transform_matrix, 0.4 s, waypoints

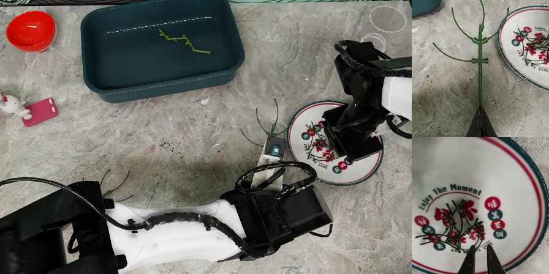R 317 -255 45, 0 0 -100, -93 -36 0, 15. L 250 -104 51, 71 -14 -69, -21 -98 -1, 4. Camera 6 -7 716, 45 2 -89, 1 -100 -1
right matrix: 0.358 -0.934 0.001 0.317 -0.934 -0.358 0.005 -0.255 -0.004 -0.003 -1.000 0.045; gripper: 0.015
left matrix: 0.671 -0.209 0.711 0.250 -0.153 -0.978 -0.143 -0.104 0.725 -0.013 -0.688 0.051; gripper: 0.004

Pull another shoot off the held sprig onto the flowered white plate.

right matrix: 0.609 -0.793 -0.003 0.344 -0.793 -0.609 -0.005 -0.226 0.002 0.005 -1.000 0.092; gripper: 0.026
left matrix: 0.672 -0.210 0.710 0.250 -0.154 -0.978 -0.143 -0.104 0.725 -0.014 -0.689 0.051; gripper: 0.000
